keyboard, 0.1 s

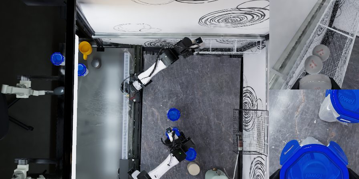R 238 1846 -272, -7 93 36, 86 -13 49, 85. L 317 1600 286, 67 67 32, 43 1 -90, 40. Camera 2016, -1 100 2, 100 1 0

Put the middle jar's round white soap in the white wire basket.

R> f1 x6 L> d1 f2 w1 x7
